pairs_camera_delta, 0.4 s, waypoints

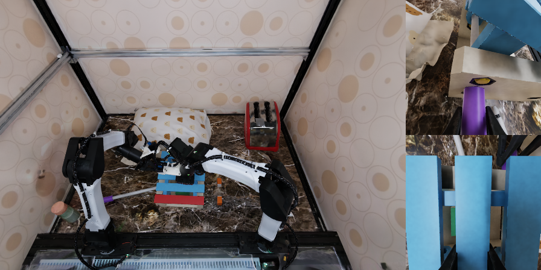R -91 174 789, -33 45 83, 3 -88 48, 32. L -217 152 898, 80 51 31, -4 56 -83, 25. Camera 866, 0 -64 -76

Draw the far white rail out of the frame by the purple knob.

R: position x=+14 y=+6 z=+5 rotation rx=-0.5 ry=+3.3 rz=-1.6 grip=-4 | L: position x=-29 y=+4 z=+0 rotation rx=+0.3 ry=-0.7 rz=+2.1 grip=-5
